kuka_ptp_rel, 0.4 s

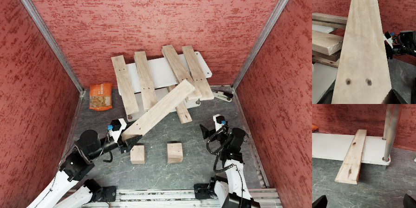R joints -20 53 20 13 -40 -12, 309 -302 189, 89 36 -27, 37 -93 -1, 92. L joints -39 45 51 -14 21 -1, 194 70 371, 49 -86 -13, -86 -50 6, 65. Camera -99 -18 1005, 56 0 -83, -3 -100 -2

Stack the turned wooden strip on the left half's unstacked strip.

R: PTP_REL {A1 0.00, A2 -0.01, A3 0.00, A4 -0.18, A5 0.00, A6 0.00}
R: GRIP(93.2)
L: PTP_REL {A1 -7.87, A2 6.62, A3 8.62, A4 -6.67, A5 -20.80, A6 -2.52}
L: GRIP(46.8)
